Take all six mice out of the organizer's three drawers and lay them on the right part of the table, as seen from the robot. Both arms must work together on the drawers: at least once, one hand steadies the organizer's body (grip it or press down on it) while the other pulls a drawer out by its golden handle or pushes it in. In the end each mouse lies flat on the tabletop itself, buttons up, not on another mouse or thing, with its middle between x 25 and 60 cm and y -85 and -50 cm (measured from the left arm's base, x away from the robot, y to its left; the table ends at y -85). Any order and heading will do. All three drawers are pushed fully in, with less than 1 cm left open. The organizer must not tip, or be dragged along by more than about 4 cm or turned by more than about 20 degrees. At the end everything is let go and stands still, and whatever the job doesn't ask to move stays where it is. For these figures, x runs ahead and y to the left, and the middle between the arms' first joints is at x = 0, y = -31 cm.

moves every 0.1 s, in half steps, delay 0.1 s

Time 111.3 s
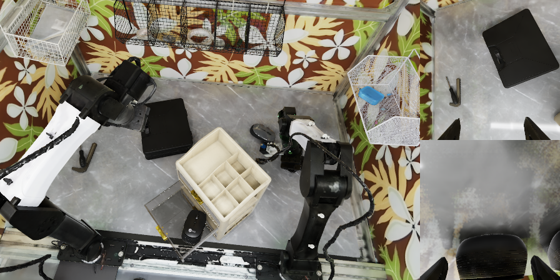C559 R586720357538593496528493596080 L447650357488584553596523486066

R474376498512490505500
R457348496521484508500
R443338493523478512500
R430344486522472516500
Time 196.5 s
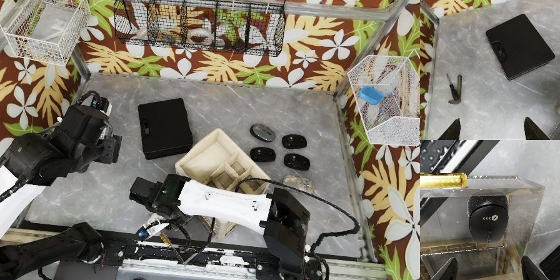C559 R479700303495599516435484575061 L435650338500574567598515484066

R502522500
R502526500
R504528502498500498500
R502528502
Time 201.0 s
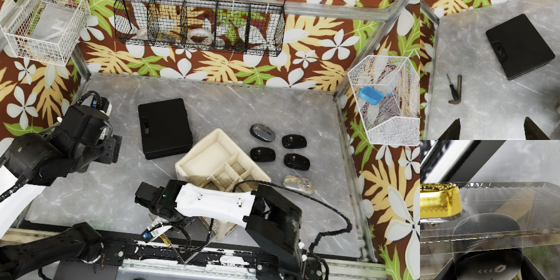C559 R480712303497599513436489576059 L435650338500574567598515484066

R498404474505500508490
R500428478503502506490
R503448484
R499460492
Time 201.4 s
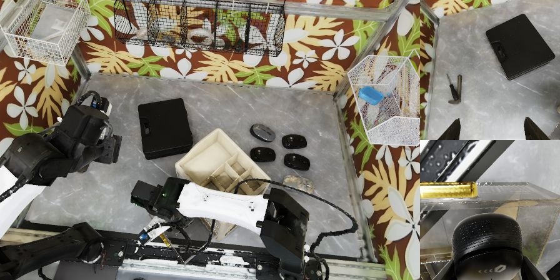C559 R480703301496599513435488575059 L435650338500574567598515484066

R493464495505502506490
R490464495505500508490
R488464497505500508490
R490470497505500508490
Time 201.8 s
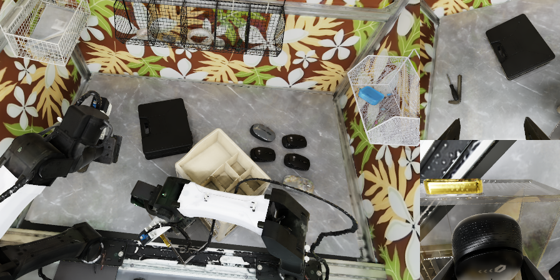C559 R480701300497599512436488576059 L435650338500574567598515484066

R496478498505500506490
R500488500
hold
R500504502
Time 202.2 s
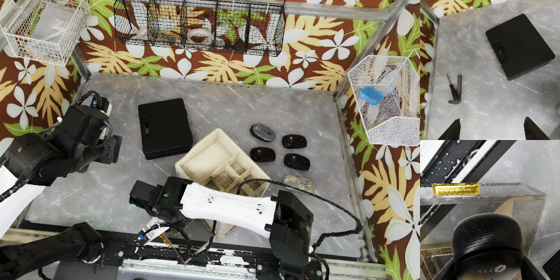C559 R479698299493599514436485575059 L435650338500574567598515484066

R500504502
R498504502
R498504502
R498504500
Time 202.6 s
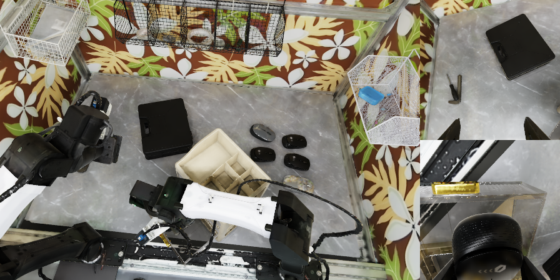C559 R479697300493599514436485575059 L435650338500574567598515484066

R498504500
R498504500
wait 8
R491476493500504504490
R483448485503506508490
R480442484503506510490
R484430483505508512490
R493424485505512512490
R493408487505514514490
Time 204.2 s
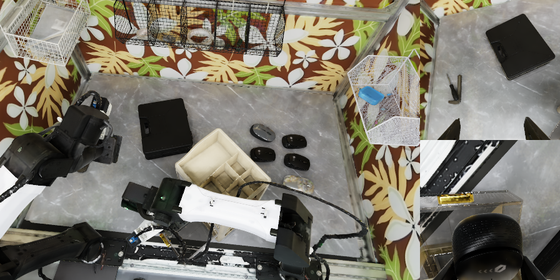C559 R475690297488598516438480576059 L435650338500574567598515484066

R497424490505512514490
R504422496505512514490
R512418497507514513490
R510396497508514517490
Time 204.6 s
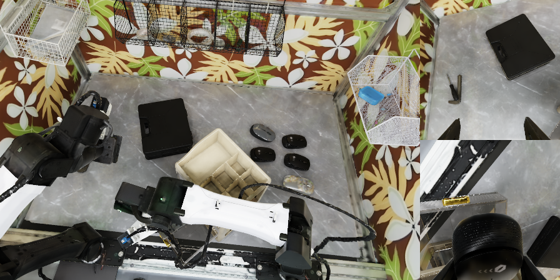C559 R473680295484597519442475578059 L435650338500574567598515484066

R508412497508512517490
R521414506508512517490
R531414513507514515490
R534400519510516519490
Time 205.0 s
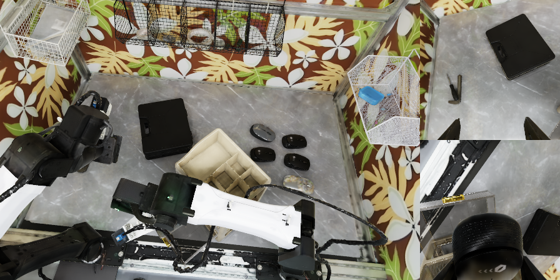C559 R473668295478595523448469579059 L435650338500574567598515484066

R528416518510512517490
R542422524510512517490
R553428535509514515490
R560422547510516517490
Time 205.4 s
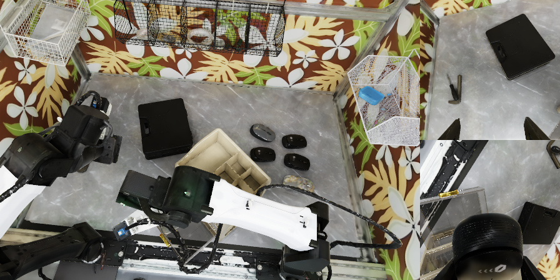C559 R476658296473592527453463580059 L435650338500574567598515484066

R548432538509512515490
R552438540509510515490
R558446543509508513490
R569446554509510513490
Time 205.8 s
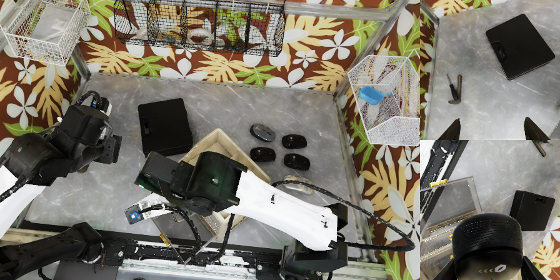C559 R483650302470590532461458582059 L435650338500574567598515484066

R556458541509506509490
R555464535507504509490
R558470537507504507490
R567468548507506507490
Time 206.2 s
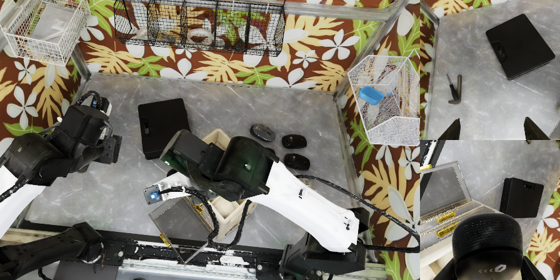C559 R492644310468587537467453582059 L435650338500574567598515484066

R552470538505504508490
R551472534505502510490
R555474533505502510490
R566470544505504510490
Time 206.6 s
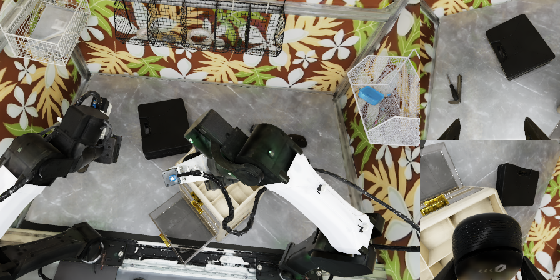C559 R501641317469586540472451583059 L435650338500574567598515484066

R551472532507502509490
R547478530505500508490
R551482532503500508490
R566484544503504508490
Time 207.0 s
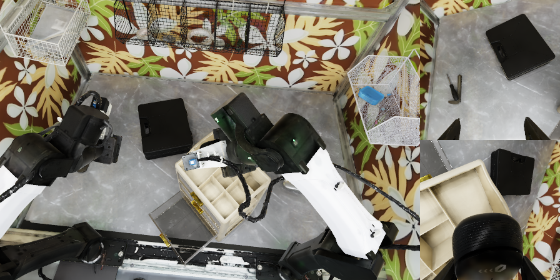C559 R510639324470585543477450584059 L435650338500574567598515484066

R551484532505502508490
R546490524503500506490
R548498526501500506490
R564506539498504504490
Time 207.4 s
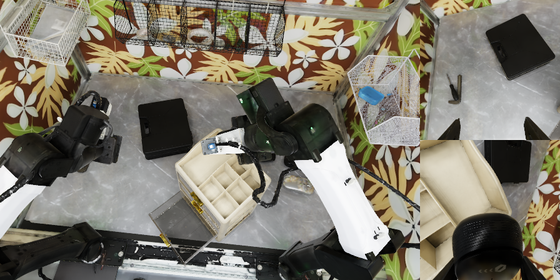C559 R519638330472585544482450585059 L435650338500574567598515484066

R547504528
R540512523498500504490
R542522524496502504490
R557532535494508503490
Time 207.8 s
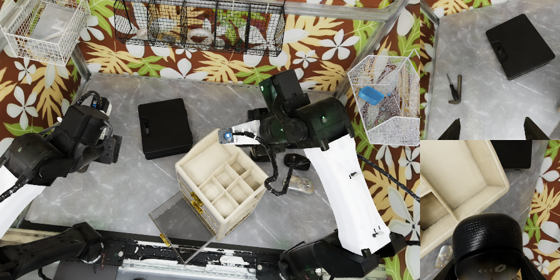C559 R530641336475587543487453587059 L435650338500574567598515484066

R541516531500504504490
R533522527500504504490
R535534529496504504490
R547550534492510503490
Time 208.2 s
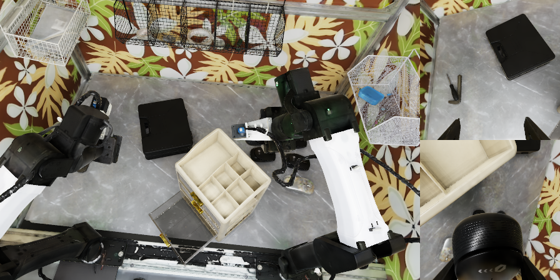C559 R539646340480590539492458590059 L435650338500574567598515484066

R535532531496508504490
R529540530496506504490
R529550530494508503490
R541566531490512503490
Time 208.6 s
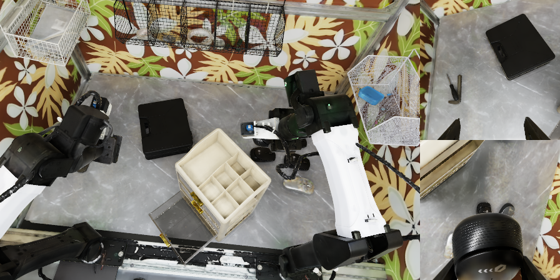C559 R546654343483592535498464593059 L435650338500574567598515484066

R529548528494508503490
R526552526494508503490
R526558522494510503490
R534574521490512501490
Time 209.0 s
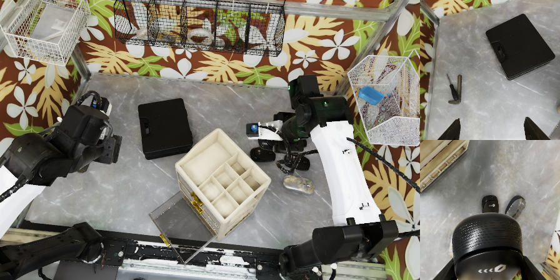C559 R552663345487595530503471596059 L435650338500574567598515484066

R526556518494510501490
R522558518494510501490 L511510491
R521564512496512498490 L520522482500504500500
R529582509492514497490 L528532475500506500500
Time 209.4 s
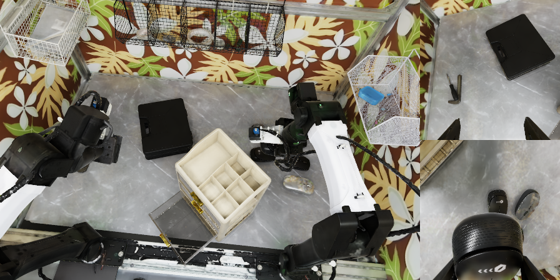C559 R555673346489596524507477597059 L436650338500574567597515483066

R523562508494512497490 L519524482
R517560507498512496490 L524526478506502497500
R510564501500512496490 L533536469506504497500
R509582491497514494490 L544550458506508497500
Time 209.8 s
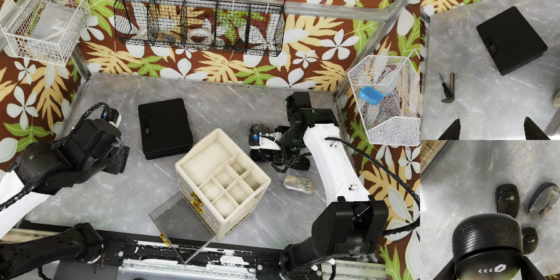C559 R558685346492598518511483598059 L441656333503575566596516477066

R506558495500510496490 L530534471506502497500
R502554500506510495490 L528532471508500495500
R496558502505508493490 L529534467509502493500
R495576490503508494490 L538546454509508493500
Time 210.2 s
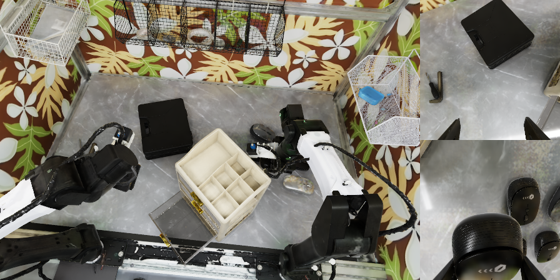C559 R559697343496599515515486598059 L447663326508575566594516470066

R498554496504508496490 L523532470507502493500
R500554502506508497490 L521530468509500491500
R499558508508506497490 L523532462509502491500
R498574502504506498490 L527544447509508493500
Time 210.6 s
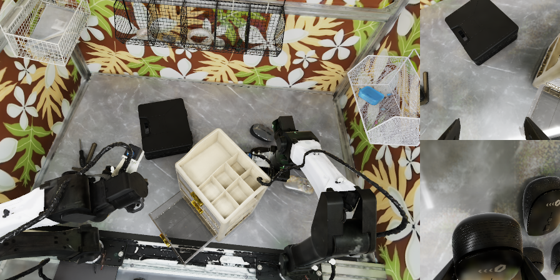C559 R558706341499599514517487598059 L453670319514573566592515463066

R498572500 L519544442509508491500
R499558508504504498490 L513542441509506489500
R499540512506504499490 L504534449509504491500
R499524510506502499490 L496532450509504491500
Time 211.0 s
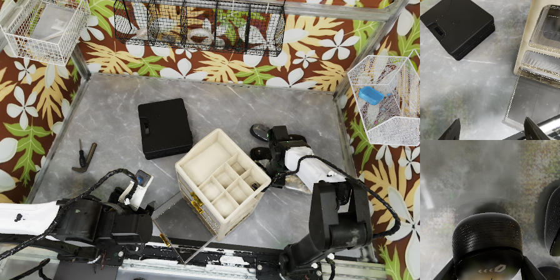C559 R558717340501599512518488598059 L459677307526571565587512452066

R501514506 L489534447511506491500
R500508502 L486530457511504493500
R500508498 L486536461511504493500
R500508496 L491542463513506489500
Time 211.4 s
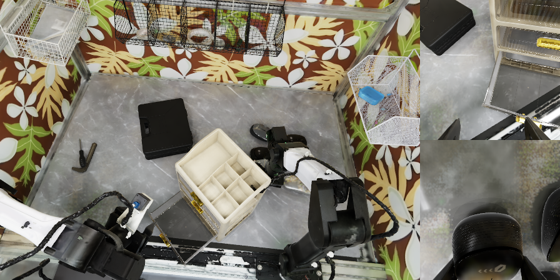C559 R558718341502599515518485597059 L460683296536569563583507445066

R501508494 L494548458515512489500
R501508494498502502522 L501554464515516485500
R500506496498502502522 L511556467514518479500
R500502498500502502519 L517554470512518477500
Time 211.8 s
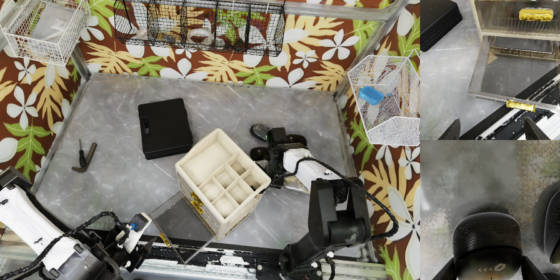C559 R558719341502599515518485597070 L460693287545564562577508437066

R500474498 L526552472510520475500
R500450498 L530550475508520475500
R500446500 L525534484506516479500
R498432504 L521518490507512483500
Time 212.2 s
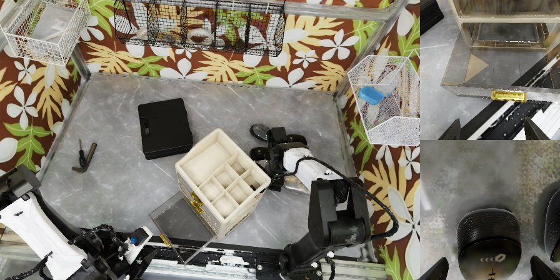C559 R558718341502599514519486597079 L462703283556558559571504429066

R500434500 L519506492507510487500
R500436496 L512508499509510491500
R500442496 L506508501512508495500
R499448494 L504506504512508497500
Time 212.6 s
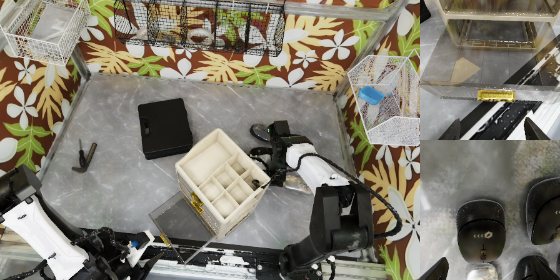C559 R558710342502599515519485597079 L465706281562555556568498427066

R499454494 L502502504512506497500
R500456496 L501502506512506499500
R498458496 L499502506512506499500
R498458498 L499504506512506499500
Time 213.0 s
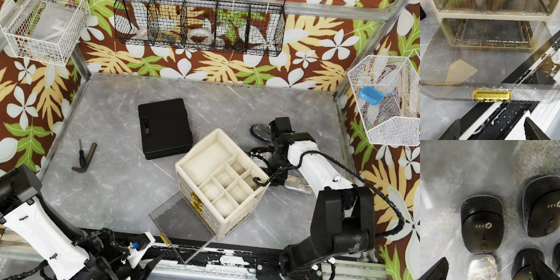C559 R558707341502599514519486597079 L466707280564554554566496425066

R498456498 L499504508512506499500
R500462500 L499502508512504501500
R500468500 L497500508512504501500
R500472500 L497498508512502501500
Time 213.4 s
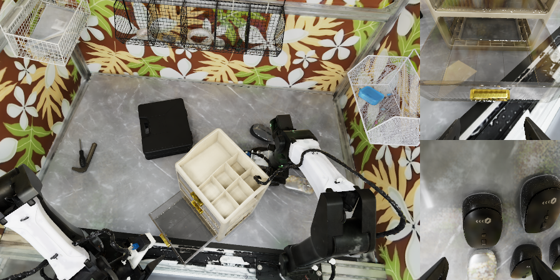C559 R558704341502599513519486597079 L466708280566553553565496424066

R498474500 L495498510512502501500
R498474502 L495498510512502501500
R498478502 L495498510510502501500
R498486500 L495498508508500501500
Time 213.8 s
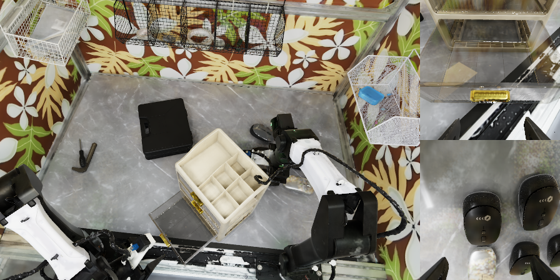C559 R558702341502599515519485597079 L466708280566551554565497424066

R498496498 L497498506
L496500504
hold
hold
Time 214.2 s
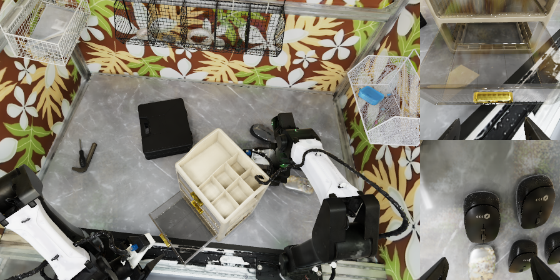C559 R558701341501599515519485597079 L466707281566550556564500423066

hold
hold
hold
R500480504 L512502505498500500500
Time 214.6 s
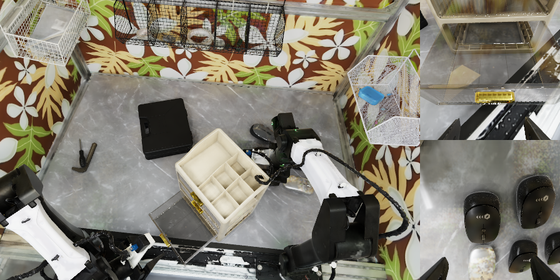C559 R558701341501599515519485597079 L466707282566550556564501424066

R500460504 L521504512
R503442506 L532502517
R506438499 L537502515
R507450493494498499500 L539500507496506498500
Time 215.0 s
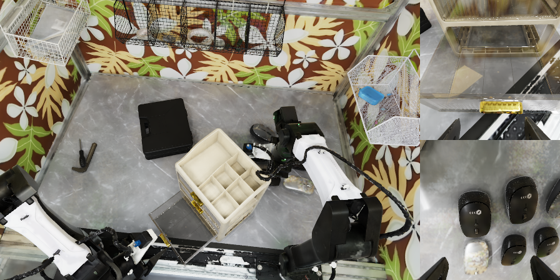C559 R557693344500598518519482596079 L467708285564549559566502425066

R511462491492498497500 L538502503496510498500
R511484487490498497500 L541502504498510498500
R509500487490500497500 L543500506497508494500
R507512487490500497500 L553496509497508492500
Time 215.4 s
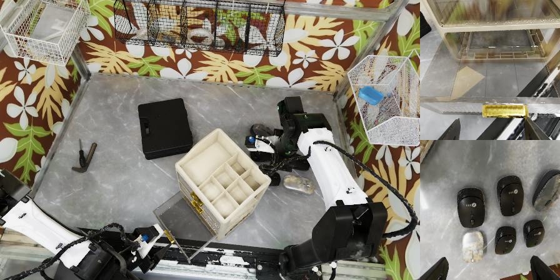C559 R558685344500598519519481596079 L471709289564549560567504425066

R507514491492500499500 L557494513497510488500
R508514495494500499500 L564492516497510486500
R506514497494500499500 L568488514499512484500
R504514498494498499500 L575482513498512482500
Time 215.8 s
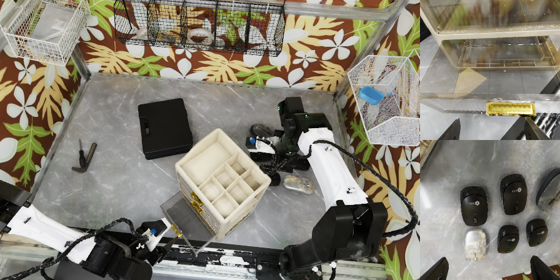C559 R558686343501598517519483597079 L475711294562548561567506426066

R502510498 L580476515498512478500
R502506498 L580470517498512474500
L578466517500512472500
L573464514500512472500
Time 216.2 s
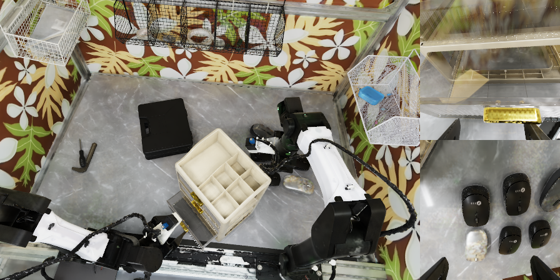C559 R559687343501599515518485597079 L482713299562548562567509426066

L571462512500512472500
L567460510500512472500
L565458510500512472500
L563456508500510472500
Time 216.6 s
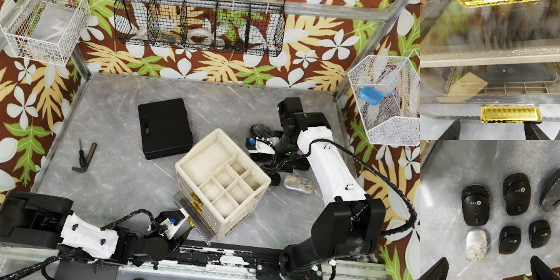C559 R559687343501599515518485597079 L487714303564545562566508426066

L561454507500510472500
L559454505500510474500
L555456507500508474500
L549458504500508476500
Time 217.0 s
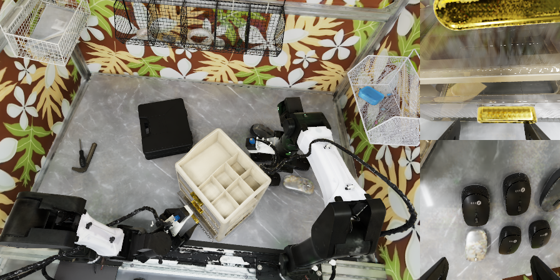C559 R559687343501599515518485597079 L490714305566543562566507425066

L540460500500508478500
L536460497498508478500
L534462497498506480500
L532464497498506480500
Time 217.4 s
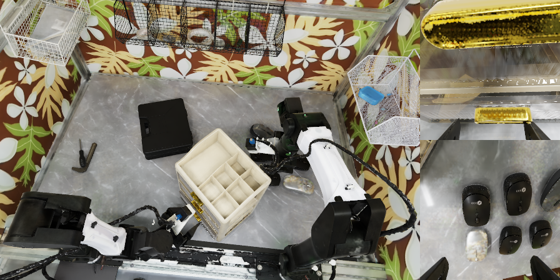C559 R559687343501599515518485597079 L492713306567542561565507424066

L532464497498506480500
L513466485499504484500
L490470475497504488500
L469470465497502494500
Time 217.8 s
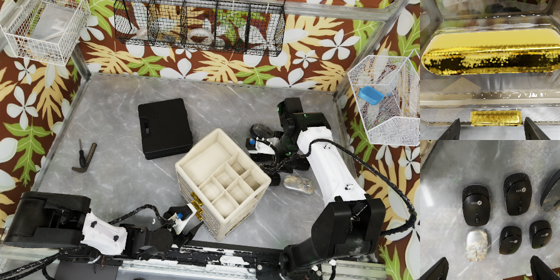C559 R559687343501599515518485597079 L495710305570539560564503423066

L450478460496500500500
L439490465495496510500
L433502474495494516500
L443516489498492520500
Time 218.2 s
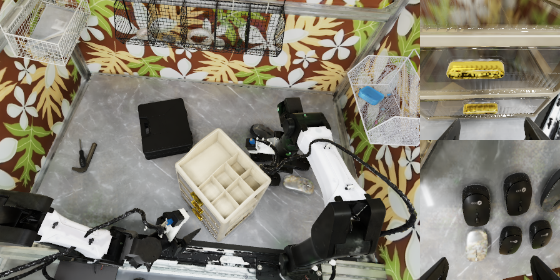C559 R559687343501599515518485597079 L492701297575535556561496421066

L449516494500492522500
L457512496502492520500
L465498491499494514500
L469492493499494510500
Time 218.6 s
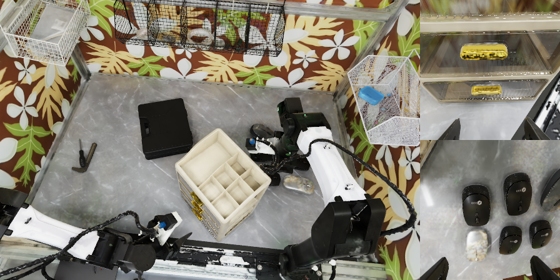C559 R559687343501599515518485597079 L486701295573540556562498421066

L472496497501494510500
L474496498501494510500
L476494498503494508500
L478490498501494506500
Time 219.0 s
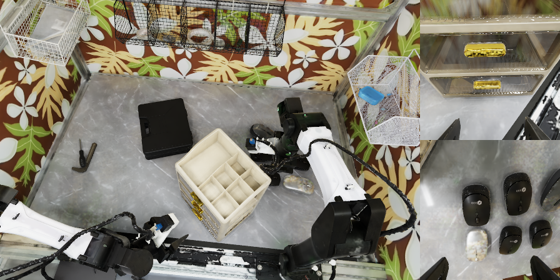C559 R559687343501599515518485597079 L483699293571543556562499422066

L480488498500494504500
L482492502502494504500
L486496503502496504500
L488500505502496504500
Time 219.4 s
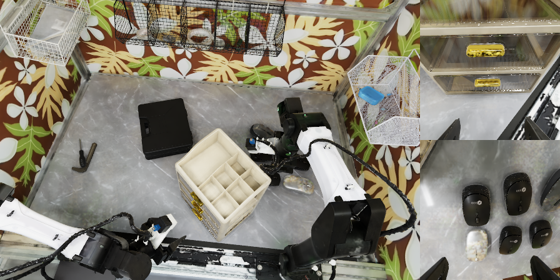C559 R559687343501599515518485597079 L482697292570544556563500422066

L490498505
L492496505
L494494505
L496494504
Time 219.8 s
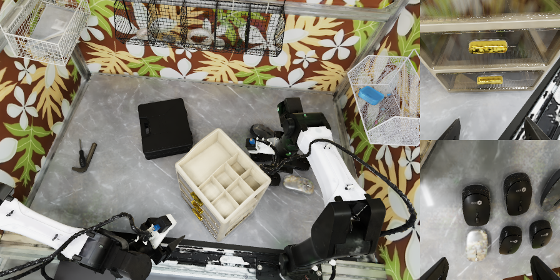C559 R559687343501599515518485597079 L481698293569545556563501422066

L496496502
hold
hold
hold
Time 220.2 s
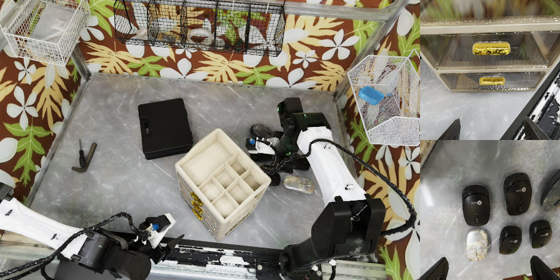C559 R559687343501599515518485597079 L480697293569545558564501423066

hold
hold
hold
hold
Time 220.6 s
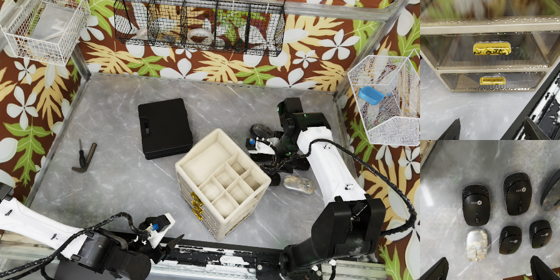C559 R559687343501599515518485597079 L480697293568544558564501423066

hold
hold
hold
hold
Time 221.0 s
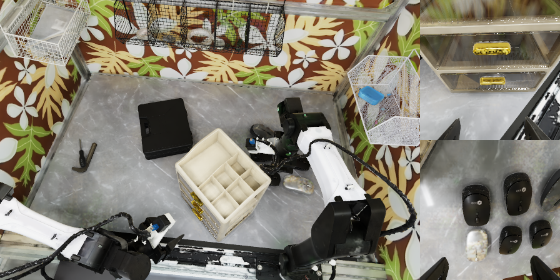C559 R559687343501599515518485597079 L480697293568544558564501423066

hold
hold
hold
hold
